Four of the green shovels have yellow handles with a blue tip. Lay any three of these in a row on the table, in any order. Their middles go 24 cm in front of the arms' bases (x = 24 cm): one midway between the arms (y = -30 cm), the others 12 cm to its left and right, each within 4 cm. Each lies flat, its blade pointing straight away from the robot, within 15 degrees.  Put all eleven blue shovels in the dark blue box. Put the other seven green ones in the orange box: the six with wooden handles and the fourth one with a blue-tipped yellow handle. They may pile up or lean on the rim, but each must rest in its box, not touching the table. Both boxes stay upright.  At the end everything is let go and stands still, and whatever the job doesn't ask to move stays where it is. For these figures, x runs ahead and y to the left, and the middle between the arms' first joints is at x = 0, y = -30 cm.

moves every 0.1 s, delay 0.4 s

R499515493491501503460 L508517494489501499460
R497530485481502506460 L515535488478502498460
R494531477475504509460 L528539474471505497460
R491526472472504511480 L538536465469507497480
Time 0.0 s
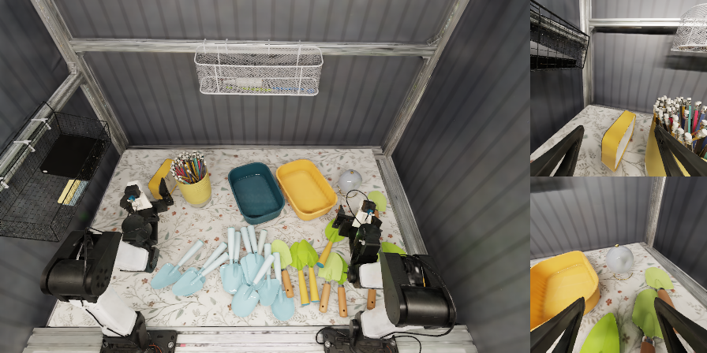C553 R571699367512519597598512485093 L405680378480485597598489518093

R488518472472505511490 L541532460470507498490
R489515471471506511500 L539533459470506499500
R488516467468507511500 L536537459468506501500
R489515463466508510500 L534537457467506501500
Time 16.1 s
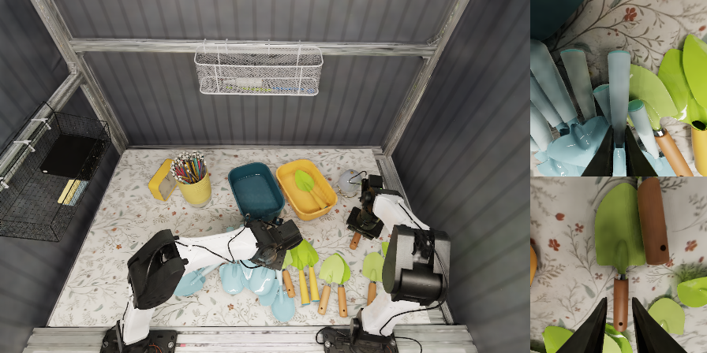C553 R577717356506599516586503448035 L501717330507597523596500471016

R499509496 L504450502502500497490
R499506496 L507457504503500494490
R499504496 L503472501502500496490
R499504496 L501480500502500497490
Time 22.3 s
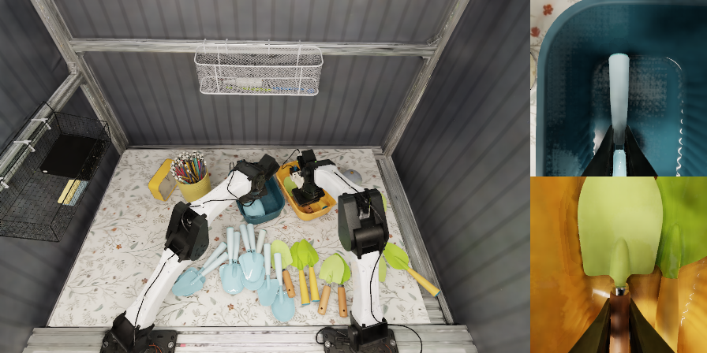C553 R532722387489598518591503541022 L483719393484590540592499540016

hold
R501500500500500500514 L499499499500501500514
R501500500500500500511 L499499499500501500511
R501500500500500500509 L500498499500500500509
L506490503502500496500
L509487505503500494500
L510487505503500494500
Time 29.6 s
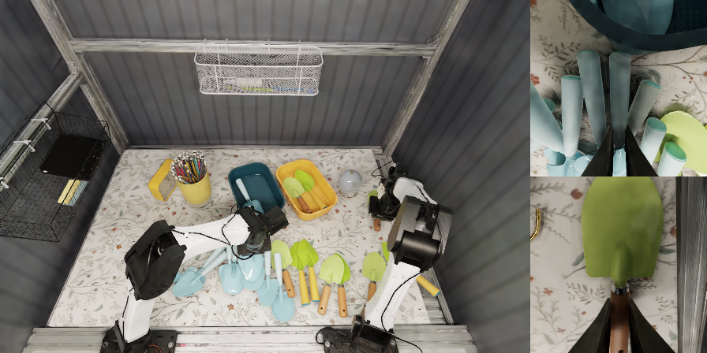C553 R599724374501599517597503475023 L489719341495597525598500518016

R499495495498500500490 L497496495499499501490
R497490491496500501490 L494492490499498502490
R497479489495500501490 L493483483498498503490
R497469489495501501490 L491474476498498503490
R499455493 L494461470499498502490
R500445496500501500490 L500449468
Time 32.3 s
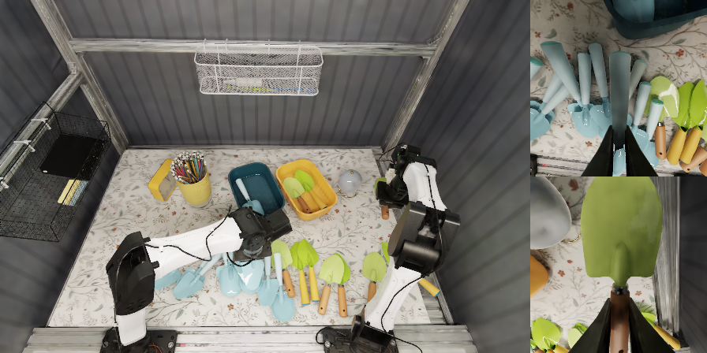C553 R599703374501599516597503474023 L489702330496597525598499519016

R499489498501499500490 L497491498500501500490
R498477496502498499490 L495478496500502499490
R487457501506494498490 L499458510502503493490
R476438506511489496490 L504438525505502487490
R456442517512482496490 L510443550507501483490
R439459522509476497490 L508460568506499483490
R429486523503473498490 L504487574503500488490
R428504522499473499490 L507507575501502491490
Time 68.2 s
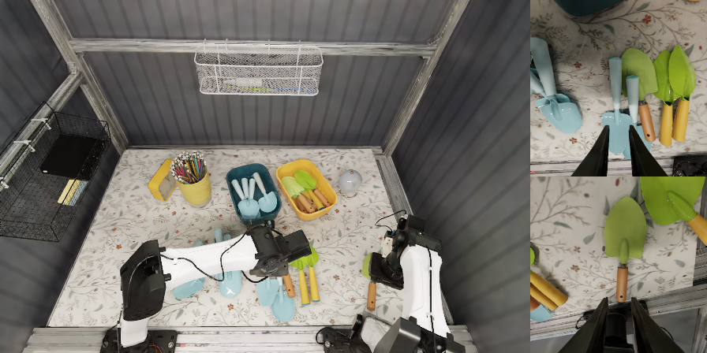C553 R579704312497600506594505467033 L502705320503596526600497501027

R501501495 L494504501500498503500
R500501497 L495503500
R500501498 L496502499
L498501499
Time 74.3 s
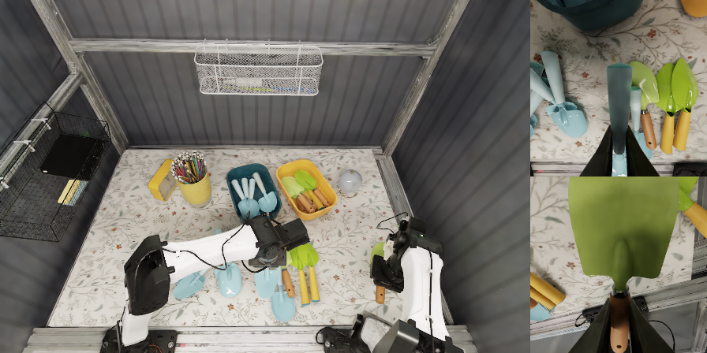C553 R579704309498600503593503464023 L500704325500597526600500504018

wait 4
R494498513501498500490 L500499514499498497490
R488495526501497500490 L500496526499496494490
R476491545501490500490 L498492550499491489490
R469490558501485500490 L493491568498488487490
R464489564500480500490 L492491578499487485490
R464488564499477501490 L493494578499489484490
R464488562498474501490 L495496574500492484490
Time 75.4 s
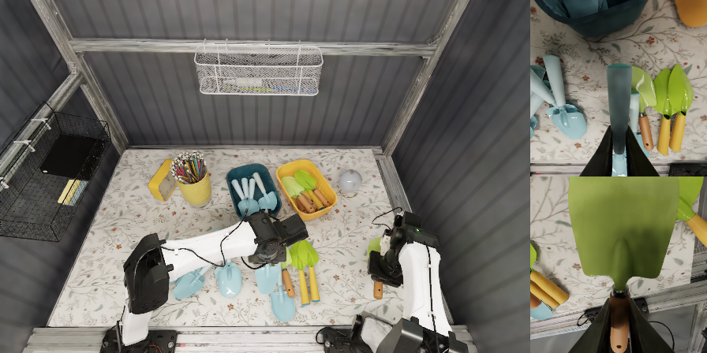C553 R577702314498600503595503469023 L500702330502596526600496507018

R464489560498471501490 L497495574502494484490
R463490557498470501490 L498494575505496484490
R462491556498469500490 L497493577506497484490
R462491558500470500490 L496506575506498486490
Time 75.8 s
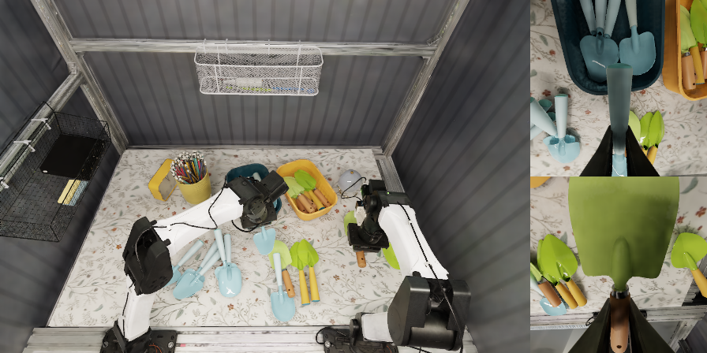C553 R567698332497600503599503490023 L496696353509595530595483524018

R461492560503470501490 L496519574505499488490
R464498563506473501490 L498542552499501494490
R465504565508476501490 L502557532495502498490
R477527560504483500490 L505555511493503501490
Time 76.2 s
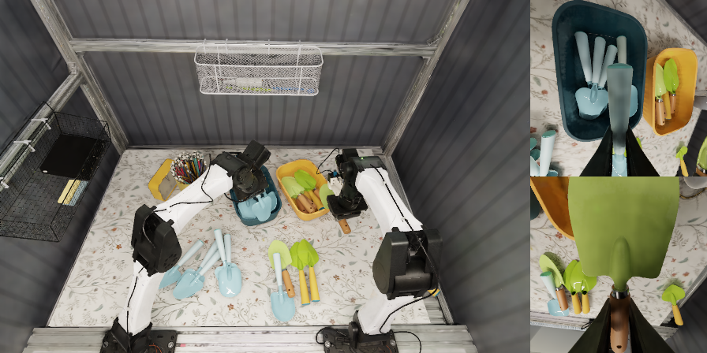C553 R553692357496600505597503523023 L491692382521590538587465535018

R487546555500489499490 L507545503493504501490
R501560537493496499490 L509527502496504499490
R510562525490500499490 L509518502498504498490
R513550513491502499490 L507513500498504498490
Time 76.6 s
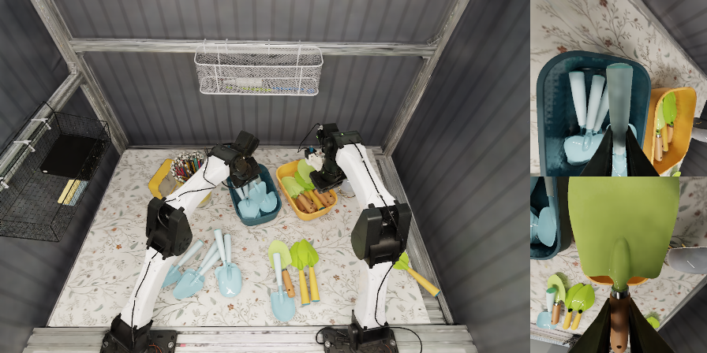C553 R542689381493599515588499547023 L487703399521589539583462540018

R514538509493503500490 L506512499499504498490
R510526504495502500490 L506511499499503498490
R506520503496501500490 L507512499499503498490
R503516500497500500490 L506510499499503498490
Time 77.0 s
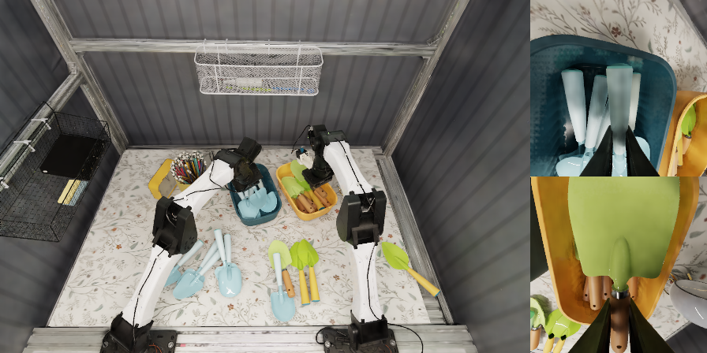C553 R541705393494599509586501551023 L487711400520591536584465542018

R502514500497500500490 L506510499498503498490
R502513499497500500490 L505509498498503499490
R501513499497500501490 L503509498498503500490
R502513499497500501490 L502509498
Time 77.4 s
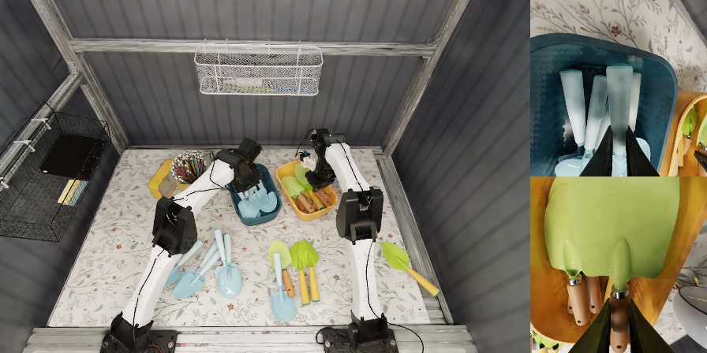C553 R545711395495600506587502549023 L487711400520591536584465541018

R502513499497500500490 L501509498
R501512499 L500508499
R500508499 L499508498
R499503500 L498507498
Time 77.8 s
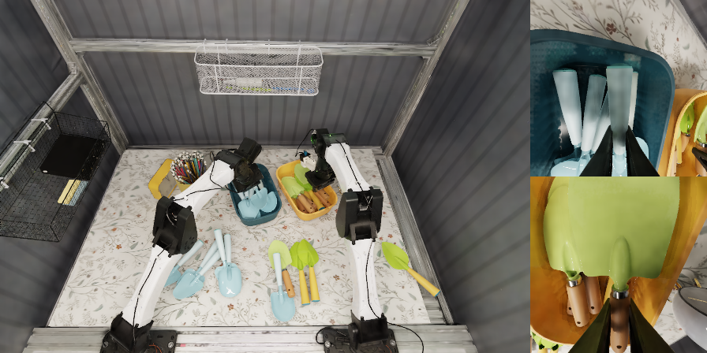C553 R545711395495600506587502549023 L488711400523591536584464539018

L497507497
L497507497
L497506497
L497506497
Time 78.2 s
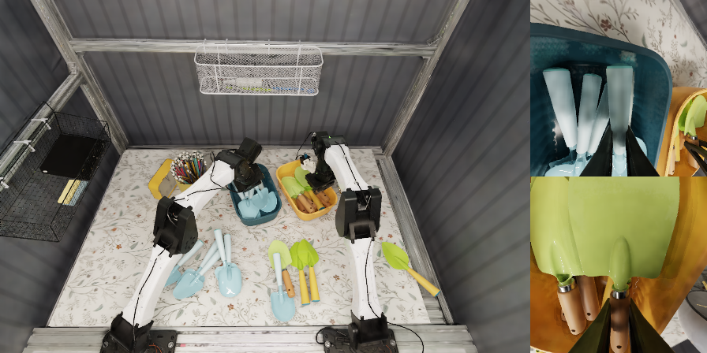C553 R545714394495600503587503549023 L490712400525590535584462538018

L497506497
L497506498
L497505498
L497505498
L497505499
L498504499
L498504499
L498504499
L498504499
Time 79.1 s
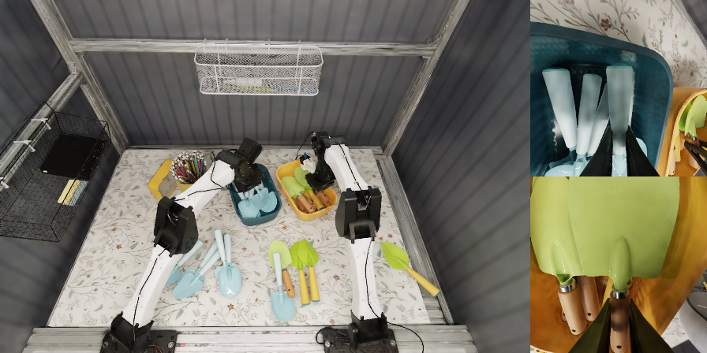C553 R545714394495600503587503549023 L490712400524590535584462538018

L498504499
L498504499
L498504499
L498504499
L498504499
R500499500500500500514 L499497500
R500499500500500500511 L500491501
R500486501504501501509 L500491501
R500473502506501501500 L499491500
R501448497512504502500 L499491499
R503422493517506503500 L500490500
R507419471514510502500 L500490500
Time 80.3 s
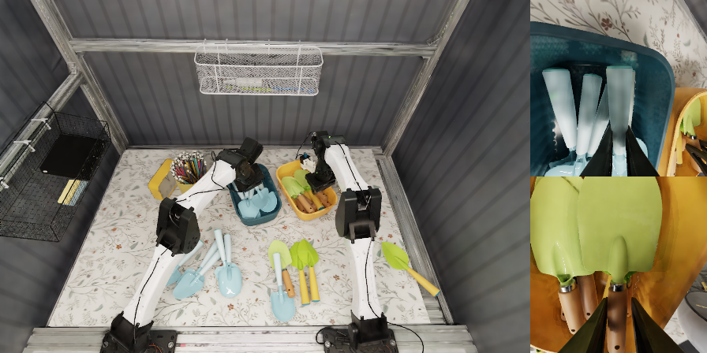C553 R545714395495600504587503549033 L490712400523591534585464539018

R511431454510513502500 L500490500
R514469434501515501500 L500491500
R516497429496516500500 L500491501
R517512428496517499500 L501491501
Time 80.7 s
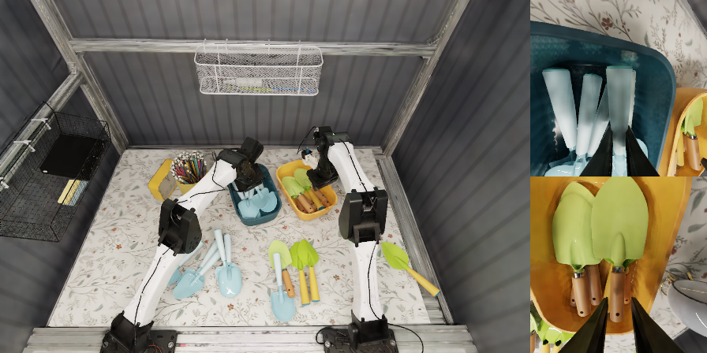C553 R545702393493599512588500547033 L490712400523592533585465539018

R518512430500517499500 L501491502
R518509428504517499500 L502492503
R518506427506516499500 L502492503502500498490
R516506435506513499500 L503493504502500497490
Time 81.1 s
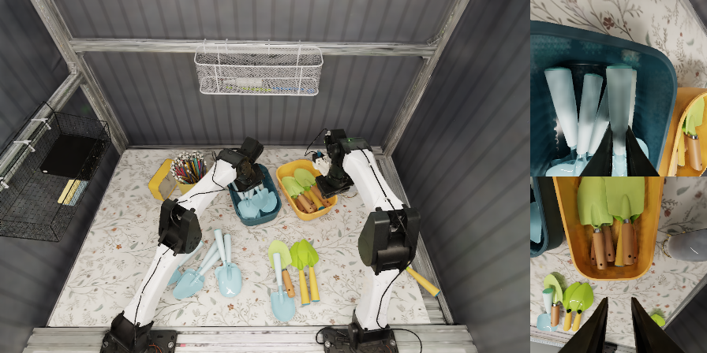C553 R548692371493599512593502537033 L489712400522592533585466539018

R515507443505511499500 L503493504503500497490
R512507460503507499500 L503493504502500497490
R510507471502505499500 L504493504502500497490
R507505484501503499500 L503493503502500497490
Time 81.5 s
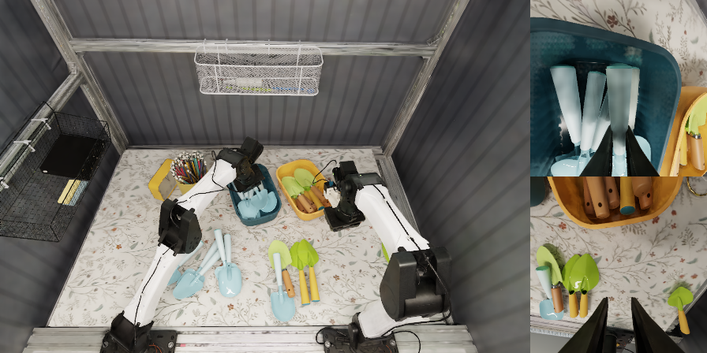C553 R552696345495599512597502524033 L489712399521593532586467540018

R505504491 L504493503502500497490
R504503496 L504494503502500498490
R504502496 L503494502
R504502496 L502494501
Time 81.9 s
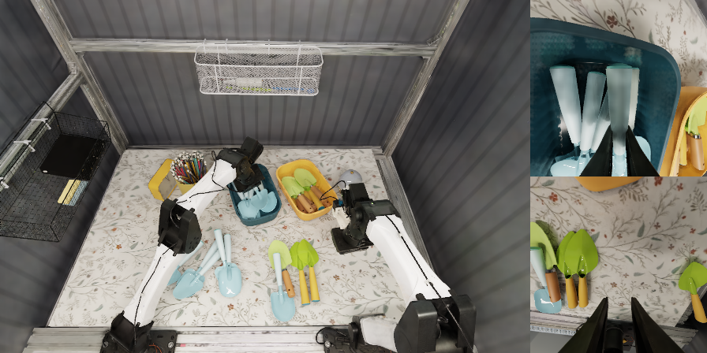C553 R555697333495599515598502519033 L489712399521592532586467540018

R504503496 L502494502
R503502497 L501494502
R502501498 L501494502
L501494502
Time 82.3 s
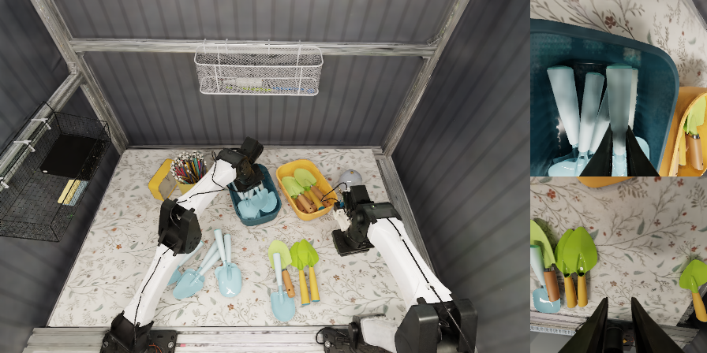C553 R555697331495599515598502519033 L489712400521592532585466539018

L501495501
L500497500
hold
hold
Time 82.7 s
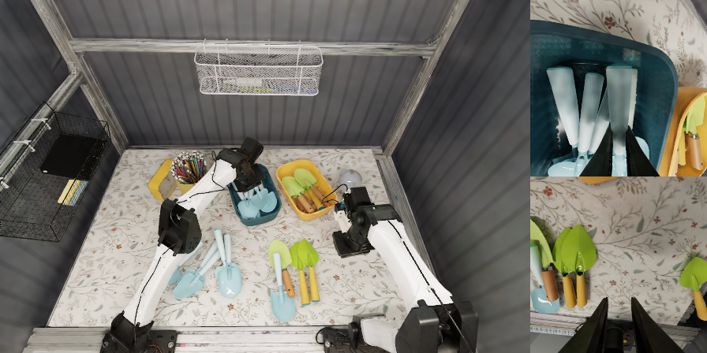C553 R556698330495599515598502517033 L489712400522592533585466539018

L500500499500500500514
L500500499500500500511
L499500499500500500509
hold
hold
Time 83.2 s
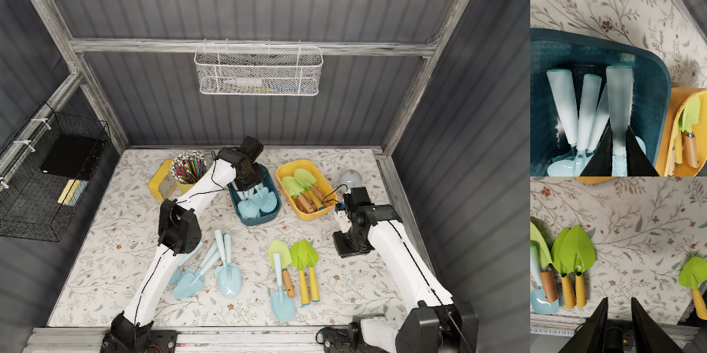C553 R556698330496599515599501517033 L490711400522591534585465539018

hold
L496487498501499499500
L492475497502497499500
L487451489504495498500
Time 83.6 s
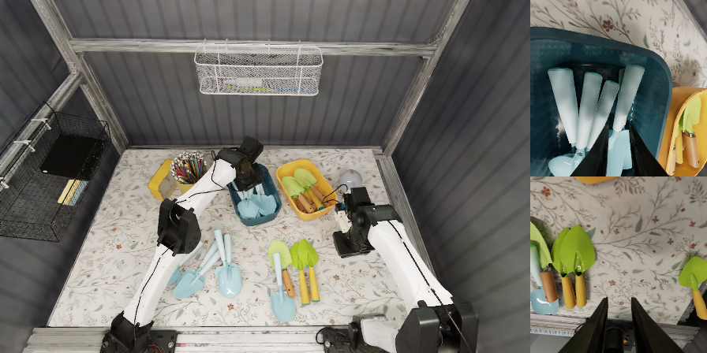C553 R556698330496599515599501517033 L489711400522591534585465539028

L485432483506494497500
L491441460503494500500
L498458444499495504500
L509493429493498509500
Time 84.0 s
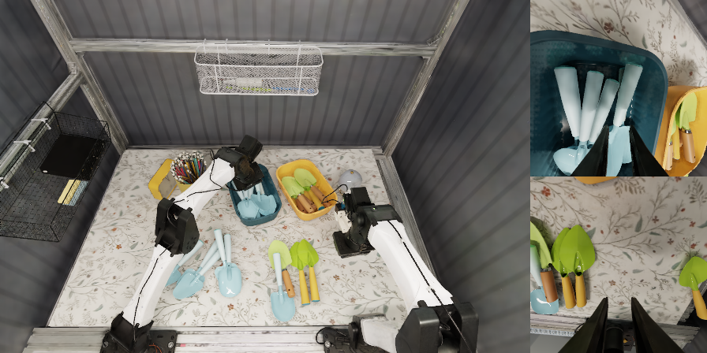C553 R556698330496599515599501517033 L489709399522591534585465539028

L521517424490501512500
L521534422488503515500
L517535425490503517500
L514528427493504517500
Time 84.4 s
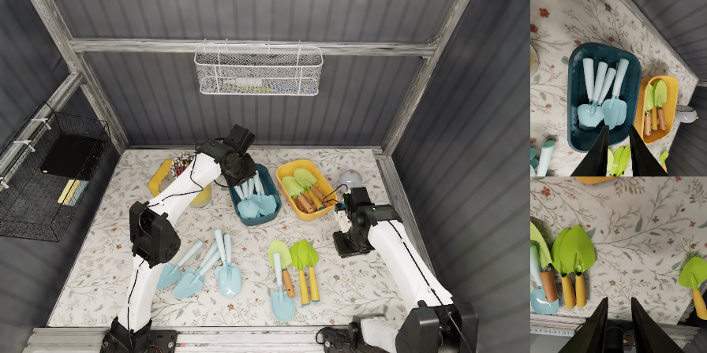C553 R556698330496599515599501517033 L486685387524589540582459541028

L513522428496505516500
L513519428498507516500
L512521428500508516500
L512522428501509516500
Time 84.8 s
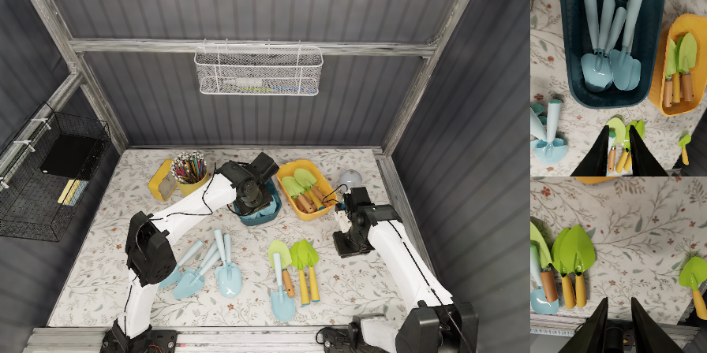C553 R556698330496599515599501517033 L495693360515595528589474538028

L512524428502509516500
L511521438502509514500
L508519447502508512500
L502519464502506511500
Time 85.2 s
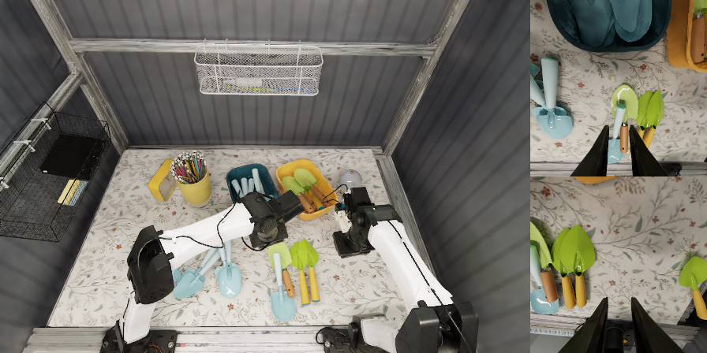C553 R556698330496599515599501517033 L504698335507597524595486527028

L498521476501504511500
L493520490501501511500
L490520498501500510500
L489519502501499510500
